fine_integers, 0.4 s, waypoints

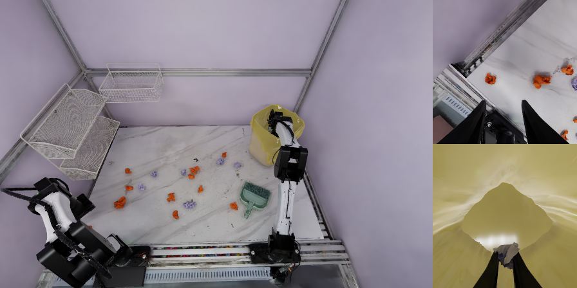R 506 -374 61, 12 0 -99, -13 -99 -1, 19. L 141 470 120, 13 15 -98, 74 -67 0, 52. Camera -130 -48 897, 63 -3 -78, -3 -100 2
50636,-37432,6051,-31225,2042,-1896,1880,14119,47023,12009,-27808,-12398,-2796,5161

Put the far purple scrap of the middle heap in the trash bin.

50800,-37559,5447,-31281,2137,-1868,1570,14121,46996,11993,-27820,-12391,-2794,5213
